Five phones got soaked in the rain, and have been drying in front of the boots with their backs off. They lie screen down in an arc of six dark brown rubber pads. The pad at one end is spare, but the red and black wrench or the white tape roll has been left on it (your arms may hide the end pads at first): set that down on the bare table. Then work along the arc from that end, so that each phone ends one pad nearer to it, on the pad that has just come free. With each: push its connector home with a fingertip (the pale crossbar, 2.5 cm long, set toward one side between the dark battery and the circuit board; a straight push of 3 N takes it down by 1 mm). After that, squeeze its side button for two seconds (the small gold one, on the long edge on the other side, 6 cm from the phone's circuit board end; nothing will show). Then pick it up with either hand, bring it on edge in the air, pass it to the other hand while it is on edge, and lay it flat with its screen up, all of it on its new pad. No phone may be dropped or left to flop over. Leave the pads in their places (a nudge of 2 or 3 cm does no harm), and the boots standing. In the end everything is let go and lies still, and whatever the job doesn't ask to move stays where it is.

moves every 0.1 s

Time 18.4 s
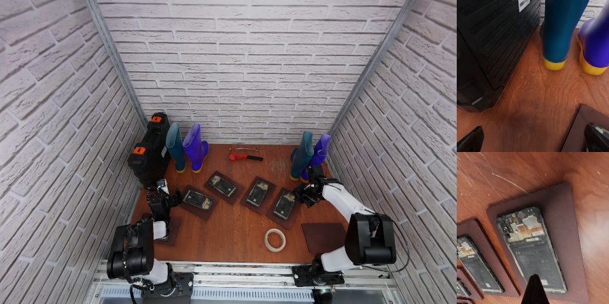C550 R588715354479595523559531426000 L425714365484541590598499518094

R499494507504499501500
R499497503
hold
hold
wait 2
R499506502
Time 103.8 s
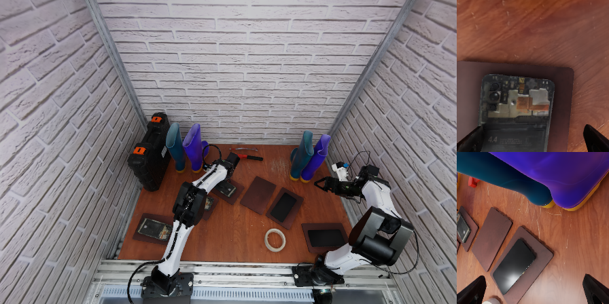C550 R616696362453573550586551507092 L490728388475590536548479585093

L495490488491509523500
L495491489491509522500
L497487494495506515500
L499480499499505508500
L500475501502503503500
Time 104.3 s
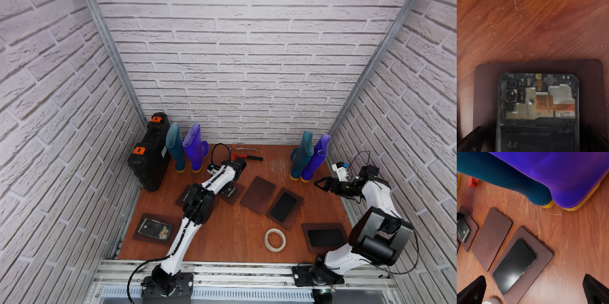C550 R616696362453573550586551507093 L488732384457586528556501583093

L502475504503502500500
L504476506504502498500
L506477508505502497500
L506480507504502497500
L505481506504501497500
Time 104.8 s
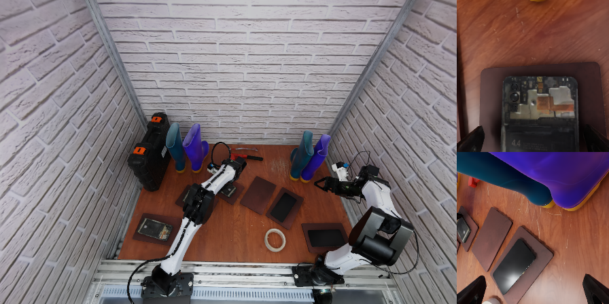C550 R616696362453573550586551507093 L488729384456585528557502582093

L504483505504501498500
L503487502503501498500
L502490501
L502493501
hold
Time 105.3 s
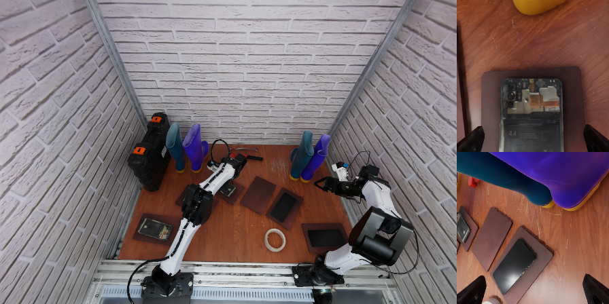C550 R616696362453573550586551507093 L489724386459585532558498581093

L501505499
L500507498
L500505499
L500503500
hold
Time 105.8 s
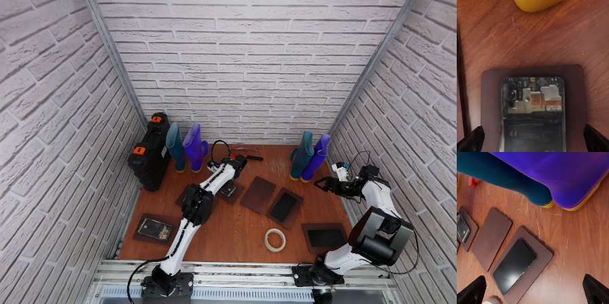C550 R616696362453573550586551507093 L489725385458585531558498581093

hold
L500504499499500501500
L500507498499500502500
L500510498
L500513498
L499516498
L498517498
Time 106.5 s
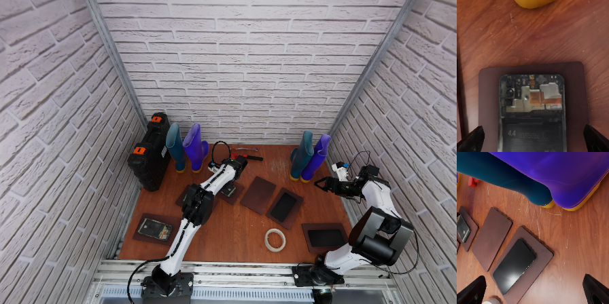C550 R616696362453573550586551507093 L489727385458585532559498581093

L498518499
L498517499
L499514499
L498512499
L498511499
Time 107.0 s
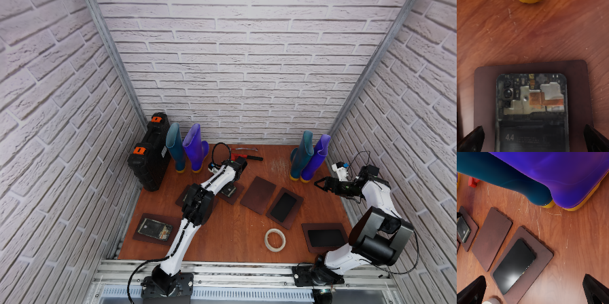C550 R616696362453573550586551507093 L489729385459585532559498581093

L498511498
L498511498
L498511498
L498510498
L498509498
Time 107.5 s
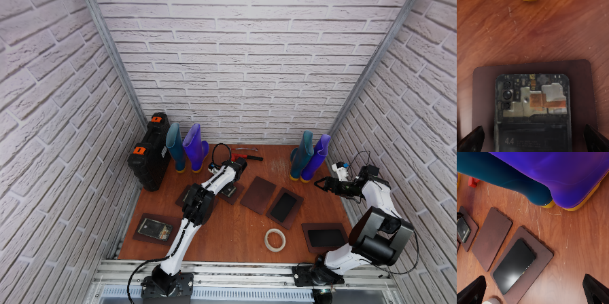C550 R616696362453573550586551507093 L489730385458585532559499581093

L499505498
L499502499
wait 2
L500493500
L500487500
L500487500501500501500
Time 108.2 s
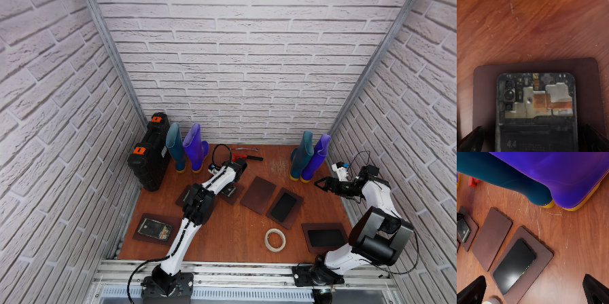C550 R616696362453573550586551507093 L489731384457585531559501581093

L501488501502500501500
L501493501
L501497501
L501499501
L500502501
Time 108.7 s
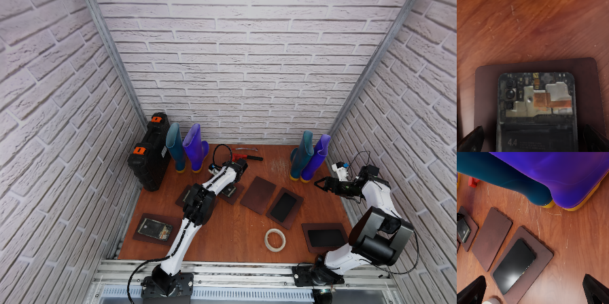C550 R616696362453573550586551507093 L489731384456584531559501581093

L500503502
L501504502
L501502502
L501502502
L501502501
L501502501
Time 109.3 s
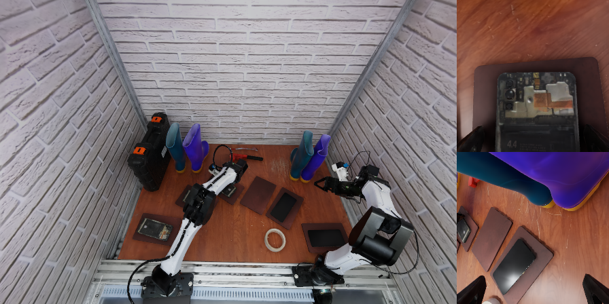C550 R616696362453573550586551507093 L489732384455583532559501581093

L500502501
L500502501
hold
L502502500
L502502500
L502502500
L502502500
L503502499
L503502499
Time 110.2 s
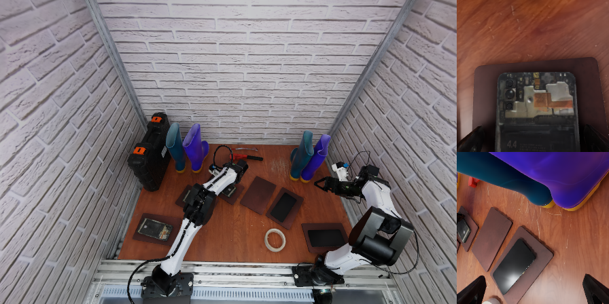C550 R616696362453573550586551507093 L489732384454583533559501581093

L503500499500500498467
L502497500499500498467
L502494497499500499481
L502495497499500499488
L502495497499500499488
L501495498499500499488
L500495498
L500495498
L500495498
L501495498
L501495498
L501495498
L500495498
L500495498
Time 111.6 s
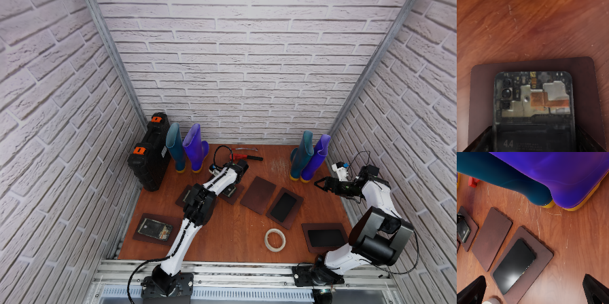C550 R616696362453573550586551507093 L489732384455583534559499581073

L500495499
L500495499
L499496499
L499497500
L499497500
L499497500
L499497500
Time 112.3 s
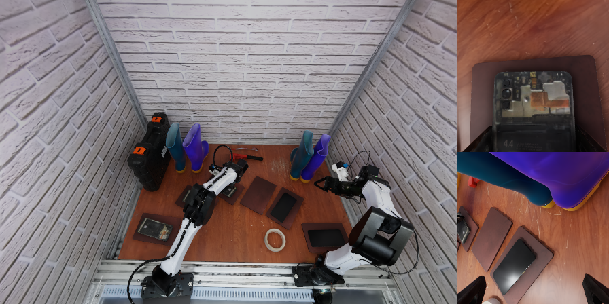C550 R616696362453573550586551507093 L489731384456584532559500581073

L499497500
L499497501
L499498501
L499498502
L499498502
L499498502
L499498503
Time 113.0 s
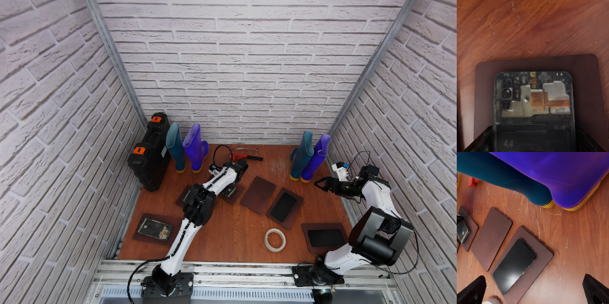C550 R616696362453573550586551507093 L489731383456584531559501581073

L499498503501500500522
L500498503501500500522
L500498503502500500516
L501500503
L500502503
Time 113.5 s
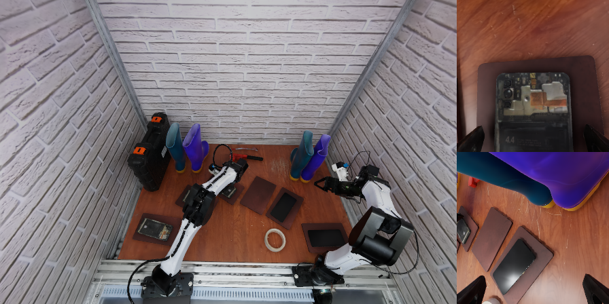C550 R616696362453573550586551507093 L489730383456584532559500581093

L500503502
L500496502
L500488501
L503489498
L507490496
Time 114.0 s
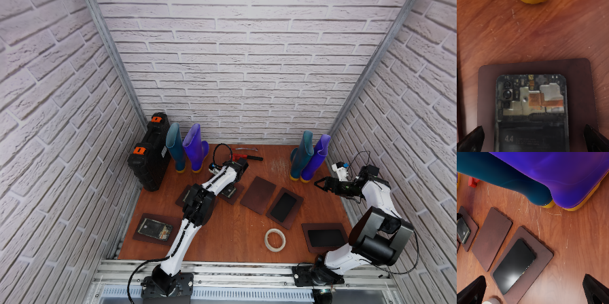C550 R616696362453573550586551507093 L489729384456584532558499581093

L509494494
L512496492
L511497493
L507501496
L503505498
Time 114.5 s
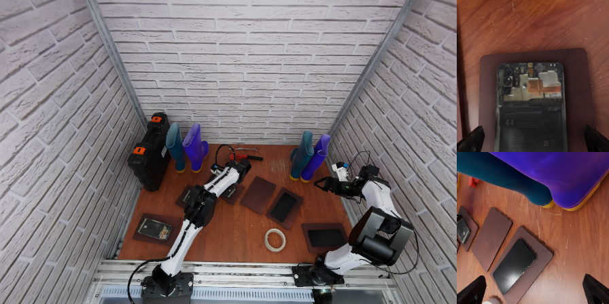C550 R616696362453573550586551507093 L492728382456584533559499581093

L501506499
L501509499
L501512499
L501514499
L501512499
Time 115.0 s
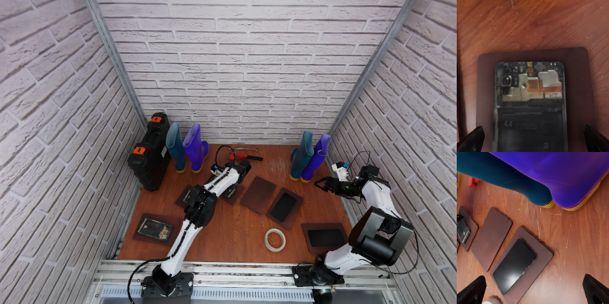C550 R616696362453573550586551507093 L492729382456584533558498581093

L501510499
L501510498
L500509498
L500509498
L500509497
L500509497
L500508498
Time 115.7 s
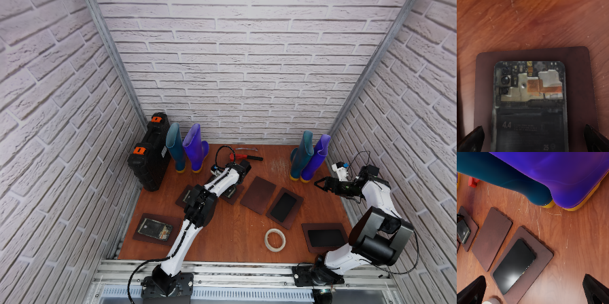C550 R616696362453573550586551507093 L492730382456584533558498581093

L501507498
L501506499
L500506499
L500504500
hold
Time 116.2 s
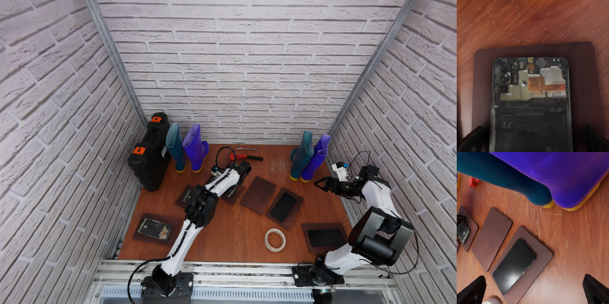C550 R616696362453573550586551507093 L492732382456584533558499581093

hold
hold
L500498501
L500498501
L500498501
L500498501
L500498501
L500498501
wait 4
L500499500500499500467
L500499500500499500467
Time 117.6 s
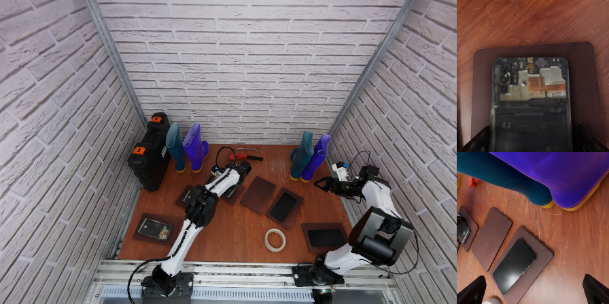C550 R616696362453573550586551507093 L493731382456584533558499581076

L500500500500499500482
L500501500500500500489
L500500500500500500489
L500500500500500500489
L500493500
L500486500
L501474497503501494490
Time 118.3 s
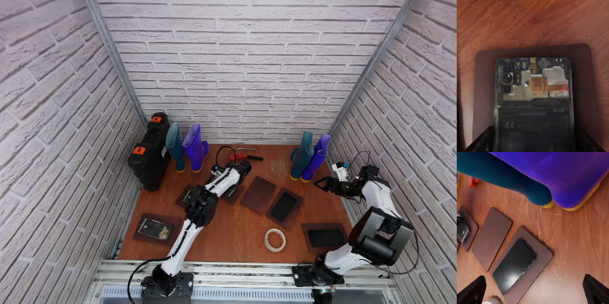C550 R616696362453573550586551507093 L493730382456583533558499581072

L501465493505501488490
L502460489507503481490
L509449494512504474490
R493499499500500501500 L513447500515506470490
R486498498501500503500 L514454503516506469490
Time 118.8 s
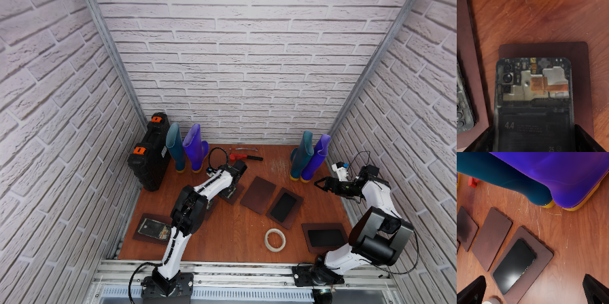C550 R616696362453573550586551506093 L492720375472588538558484580072

R473496497503501506500 L513464503514507472490
R460493497505502509500 L515469503513508474490
R458491499506502510500 L517471504513508477490
R458489501506502512500 L516469505513508477490
R460488503506502513500 L515467505514508478490
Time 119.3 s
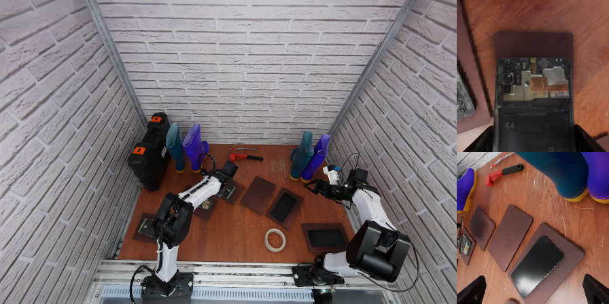C550 R601695359447567552581558508093 L493716372494589546555464576072

R457489503505502514500 L514465505514509478490
R470491504504502511500 L513468506513508482490
R469489504504501512500 L515467506514508482490
R467489504504500513500 L515466505514508481490
R457490501504498515500 L513465503515509479490
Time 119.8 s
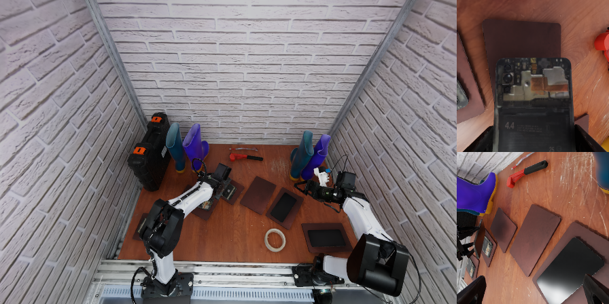C550 R587694357438558553572569510093 L494713370510585552551451570072

R468490502504499512500 L512466506514508483490
R469488504503499513500 L513463507515508482490
R466487504503498514500 L515462506516509481490
R457487501502496516500 L514462502517510480490
R453486500502494517500 L513459501518511479490
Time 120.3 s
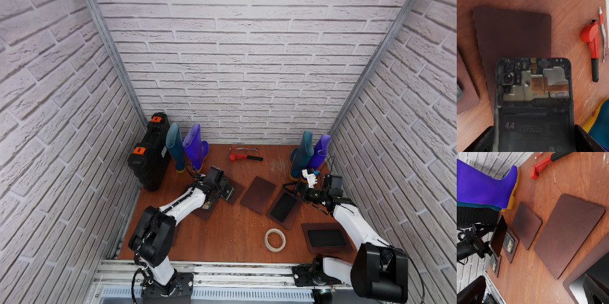C550 R571693355427547549559580512093 L494711368525579556546439565072

R455484502501494518500 L515456503520512478490
R458483503502494517500 L516455504520512478490
R458483502500493517500 L517454503521513477490
R457486502499492517500 L517452502522513477490
R460488502498493516500 L516452501522513478490
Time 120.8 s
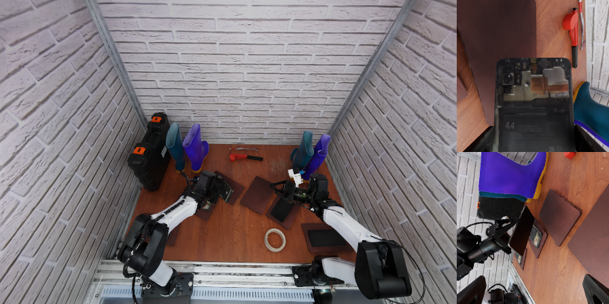C550 R554690354414533539541590515093 L495708365542567561537426556072

R459488501497492515500 L516449500523514478490
R458486501497491516500 L516446500525514477490
R463486502498491514500 L515447499524513479490
R462486501497490514500 L515445497525514479490
R460484500497489514500 L515442496526515478490
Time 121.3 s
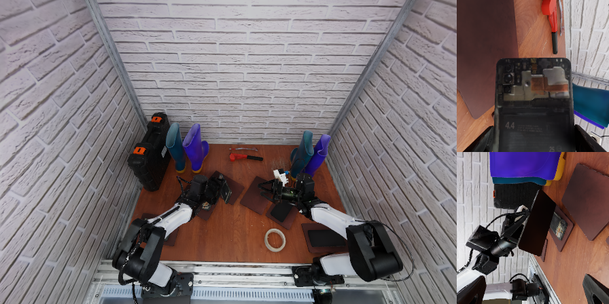C550 R540689352406523527526596511093 L496704364556553564529416545072

R464483500498490512500 L514443496525514479490
R461480501498488513500 L513442493526515479490
R463476503499488513500 L513441491526515479490
R464478503499489512500 L511443490526514481490
R469481501499490510500 L510446490525514483490
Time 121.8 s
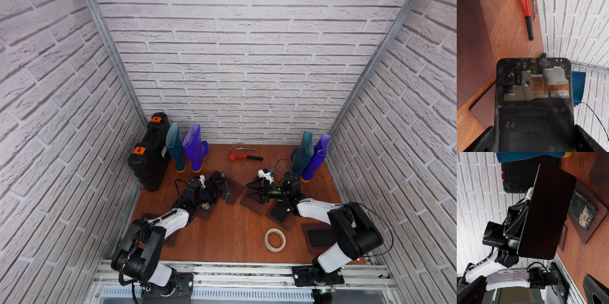C550 R524688350401511508512599503093 L498697363570532564515406530072

R474482501500491509500 L510449490524513485490
R477484502500493507500 L508454490522512486490
R481487502501494506500 L507461490519511488490
R484488501501495505500 L506466489517510490490
R486490502501496505500 L505467489517509492490
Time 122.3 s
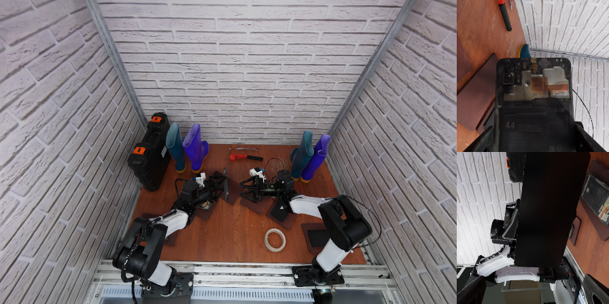C550 R517685349400506499506600500093 L500692362576518562507402520072

R487492502501496504500 L505468489517509492490
R487492502501496504500 L504470490516508493490
R487492503501496504500 L503472490515508493490
R488493503502497504500 L503472489515508494490
R491494503502498503500 L503473489514507494490
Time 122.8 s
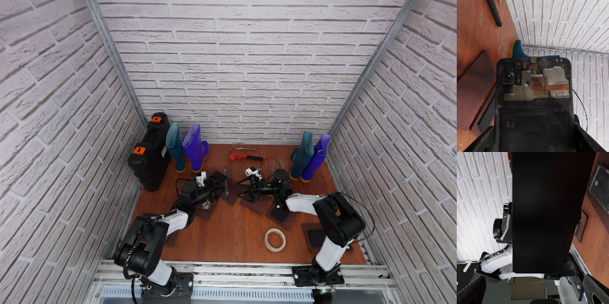C550 R514684349400503494503600497093 L501689362579512560503401515072

R494494503503499503500 L502475490513506495490
R495494503503500502500 L502476490512506496490
R495495504503501502500 L502478490512506496490
R496495504503501502500 L502478491512505497490
R496496504503501502500 L502479492511505497490
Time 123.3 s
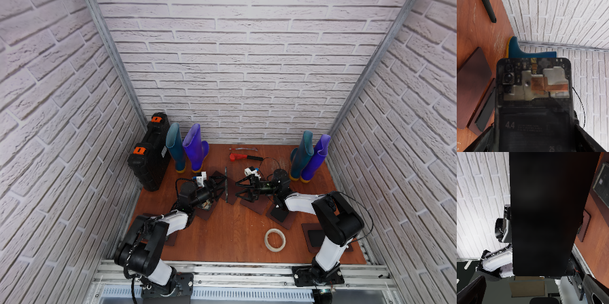C550 R513683349400502492502600497093 L501688361581509558502401512072

R498498503 L501480495510503497490
R499499502 L500482497509502498490
L500485498507501498490
L500489499505500499490
L499493500503499499490
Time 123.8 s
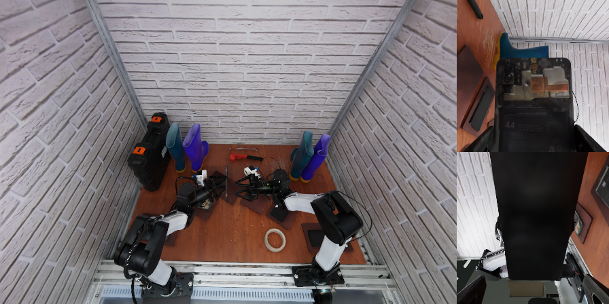C550 R512683349400501492501600500093 L502684360583502556500400505072

L499496500
L499498500
hold
hold
L500501502
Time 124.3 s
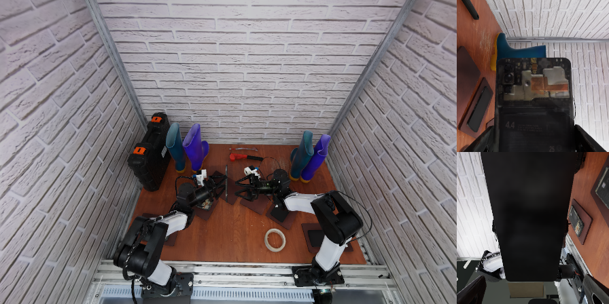C550 R512683350400501493501600500093 L501682359583501556499400503072

L500502501
L500502501
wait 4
R497500500
R495499499500501500500
R488498499500503500500
R484497499500504500500
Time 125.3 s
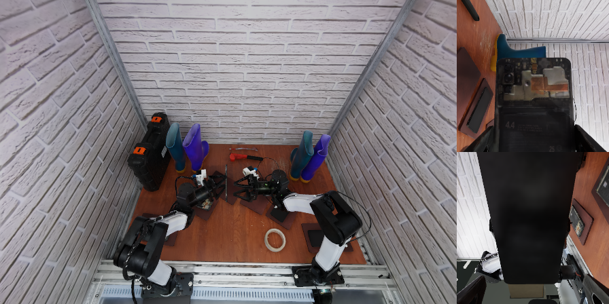C550 R510683349400501493501600499093 L501682360583501556499400503072

R485496500500504500500
R487496502500504500500
R490497505500503500500
R491498505
R491499504
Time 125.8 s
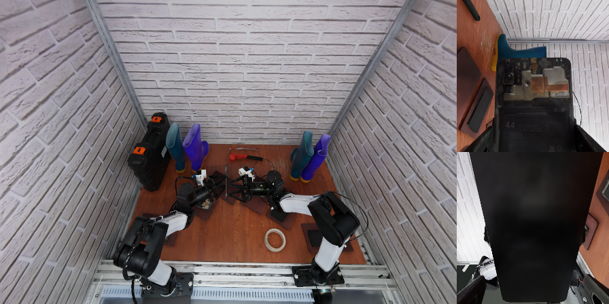C550 R504682348400501495501600500093 L501683360583501556499400503072

R491500503
R491500502
R493499502
R496499502
R499499502
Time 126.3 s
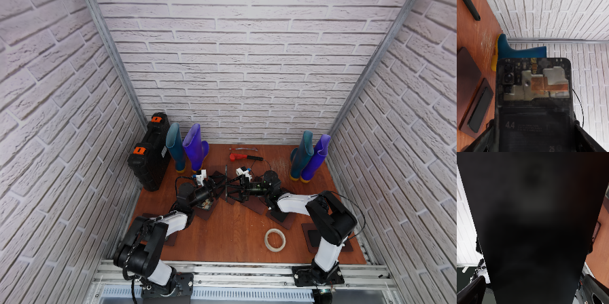C550 R502682348400501496501600499093 L501683360583501556499400503072

R500499502
hold
hold
hold
hold
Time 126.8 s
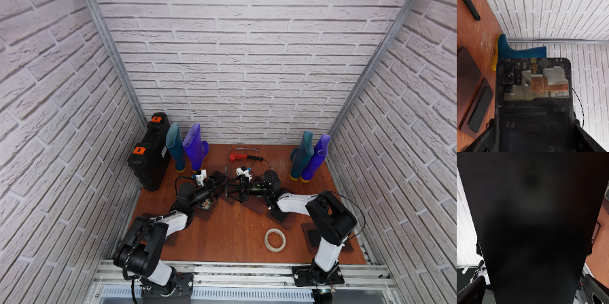C550 R502682348400501496501600499093 L501683360583501556499400503072

hold
R500500500501501500467
R500500500501501501467
R500499500501501501482
R500499500501500501487
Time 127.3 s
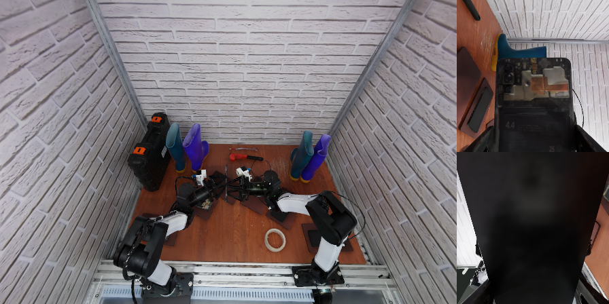C550 R502682349400501496501600499073 L501683360583501556499400503072

R500499500501500501487
R500499500501500501487
hold
hold
hold
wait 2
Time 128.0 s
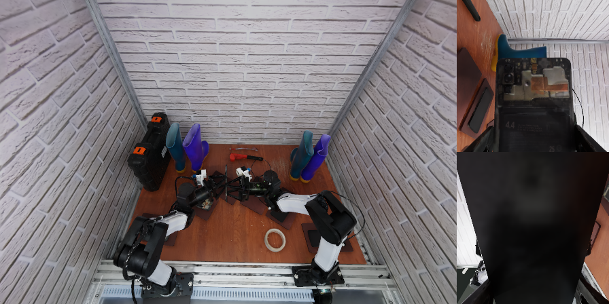C550 R501682349400501496501600499073 L501683360583501556499400503072

L500500500500500500522
L500500500500500500522
L500500500500500500516
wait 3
L494501496
L488501492
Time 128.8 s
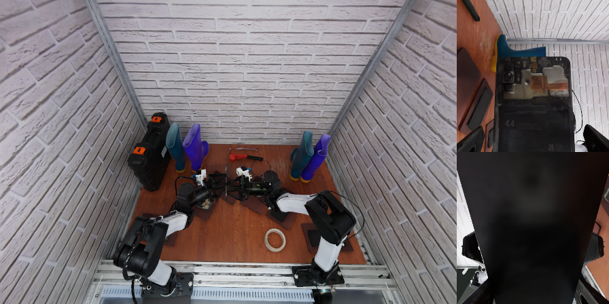C550 R501682349400500497500600499073 L501682360582501557499400503093

L481506489495498504500
L476510486490497506500
R503501500499501498490 L478516487484496509500
R505504501498502496490 L481525489480495512500
R510509503496505491490 L484536491475494514500
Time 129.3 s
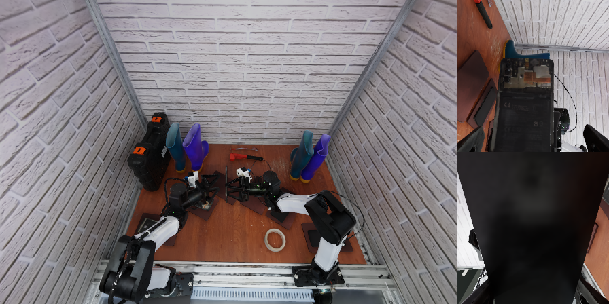C550 R502684349400503497503600497073 L493681356579511561504401513093

R516511506495508486490 L484537494474492515500
R521512508494511483490 L482534497474491516460
R523515510494512480490 L481533497475491517460
R526523512492512477490 L480534496474491518460
R526528512490512475490 L480535494474490519460
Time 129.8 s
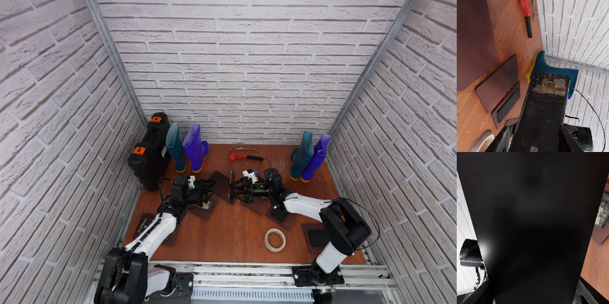C550 R507688350402521507520597489073 L489688356570536562515408537045

R526525512491512474490 L480534493473491520460
R526519511492511474490 L481534492473491520475
R527515510494510474490 L481536491473492520492
R528515510494509474490 L482541488472493521500
R530517508493508473490 L483541486471493521500
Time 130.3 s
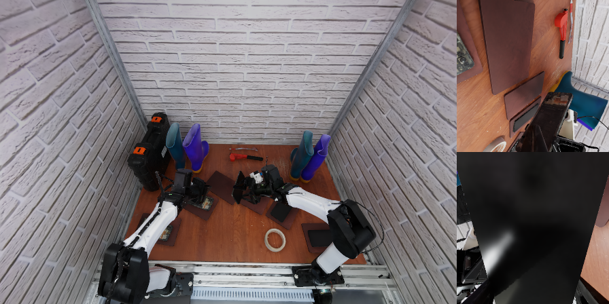C550 R516699354417554515549583473073 L482695357551566555526427563000

R531518507492508473490 L482538486472494521500
R531520506491507472490 L482535485472494521500
R531525506490507471490 L481534484472494521500
R532529505489506470490 L481533483472494522500
R534531503488506470490 L480532481471494522500
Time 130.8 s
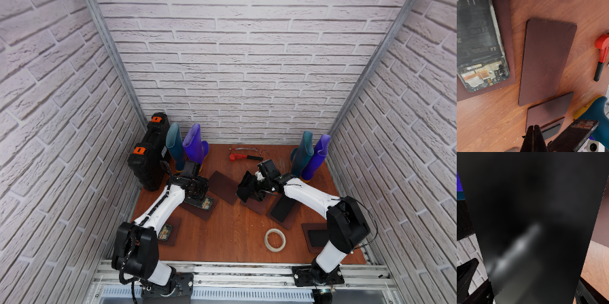C550 R524704358439577517569563463073 L478702358532587538534452581000

R534529501488505470490 L479531480471494522500
R534527500489505470490 L478530478471494522500
R535526500489504469490 L478529476471495522500
R536526499488504469490 L479527475471495522500
R536527498487503469490 L481522475475496519500
